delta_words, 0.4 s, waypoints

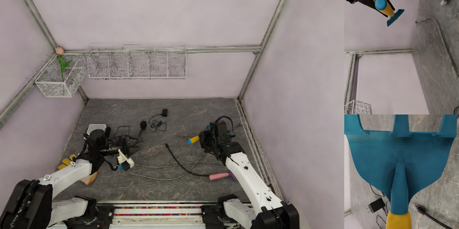R 139 700 430, -29 69 66, 23 72 -65, 20. L -164 689 386, 94 18 30, -17 98 -7, 59. Camera 878, -1 77 64, 100 1 0

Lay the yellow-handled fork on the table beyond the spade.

R right 111 down 87 near 14 tipnear 29 cw 16 tipright 24 close 20 L left 1 away 1 tipaway 0 open 1
